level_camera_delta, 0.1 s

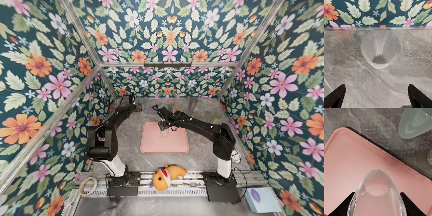R 15 679 385, -23 90 38, 85 -1 53, 63. L -230 642 543, 1 68 73, 100 0 -2, 92. Camera 803, 0 78 63, 100 0 0

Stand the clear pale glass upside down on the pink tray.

R499510501500500500490 L505517542502500500501
